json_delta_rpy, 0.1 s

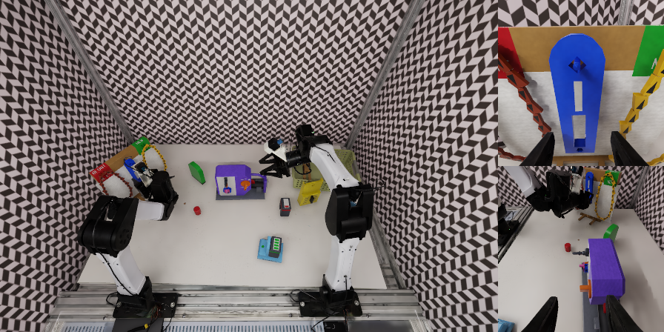R 403 -94 238, 0 92 -40, 100 0 0, 48. L 429 398 154, 60 80 -9, 80 -60 0, 52. Camera -111 -40 878, 63 0 -78, -1 -100 0

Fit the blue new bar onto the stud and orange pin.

{"left": {"position": {"x": 1.7, "y": 2.0, "z": 0.0}}}
